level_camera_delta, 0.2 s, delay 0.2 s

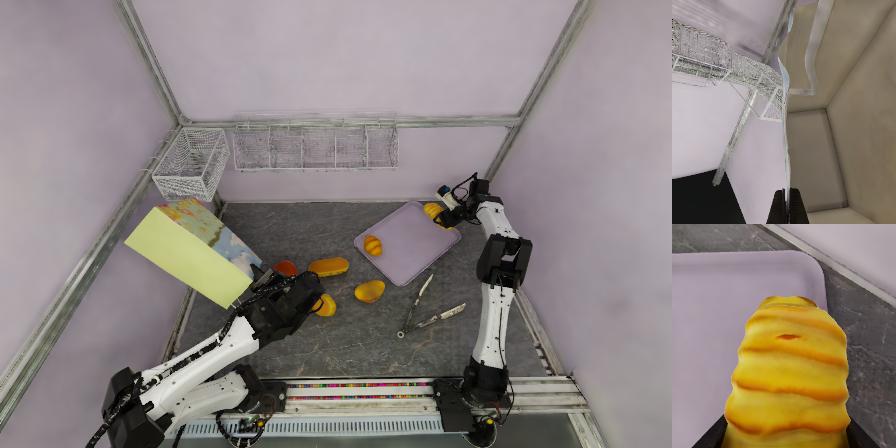R 418 826 716, -36 79 50, 80 -1 59, 60. L -211 616 357, -62 8 78, -69 43 -58, 3. Camera 900, 0 77 64, 100 0 0

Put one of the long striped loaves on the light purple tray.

R498558506496503500496 L500500500500500500497
